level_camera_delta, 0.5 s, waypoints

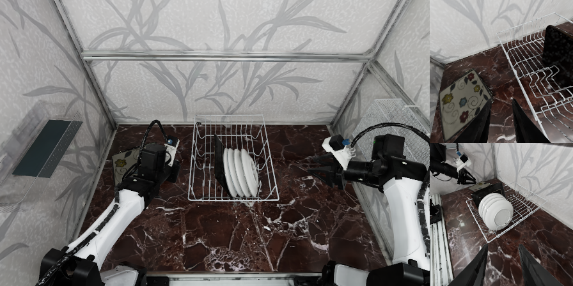R 313 587 402, -72 49 49, 57 1 82, 48. L -148 684 485, 16 59 79, 94 15 -30, 34. Camera 882, 1 77 64, 100 -1 0

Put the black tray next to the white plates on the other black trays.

R500500500500500500499 L594475499460487430499
